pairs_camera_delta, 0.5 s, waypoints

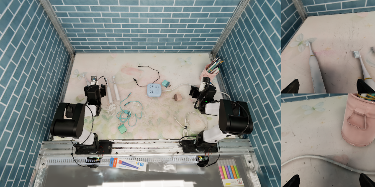R 386 -37 1017, 10 -51 86, 99 14 -3, 82. L -296 -48 987, -27 -57 78, 96 -9 27, 81. Camera 930, 1 -49 -87

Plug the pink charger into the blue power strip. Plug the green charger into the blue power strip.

R: position x=-28 y=-6 z=-22 rotation rx=-11.4 ry=-11.4 rz=+16.1 grip=-21 | L: position x=+37 y=+41 z=-28 rotation rx=-19.9 ry=-14.3 rz=+26.1 grip=-20
